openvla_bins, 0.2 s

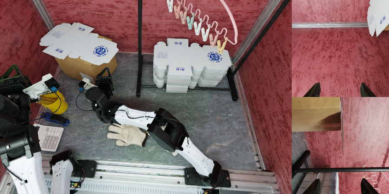R -178 -108 795, 7 -86 51, 2 -51 -86, 53. L -410 -76 550, -31 -83 47, -2 50 87, 54. Camera 853, 1 -50 -86

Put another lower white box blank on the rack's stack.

121 121 134 129 127 127 138 128 128 128 128 128 128 140
